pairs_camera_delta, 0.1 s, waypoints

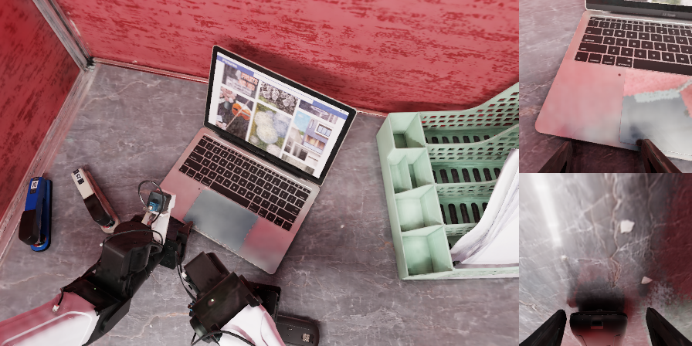R 9 278 683, 24 42 87, 20 -90 38, 80. L -176 100 760, 27 -43 86, 94 32 -14, 66. Camera 761, -1 -39 -92

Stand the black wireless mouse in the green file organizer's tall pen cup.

R: position x=+2 y=+6 z=+2 rotation rx=-0.4 ry=+0.3 rz=-0.5 grip=+1 | L: position x=+4 y=-25 z=-16 rotation rx=+6.1 ry=+1.9 rz=-2.0 grip=+1
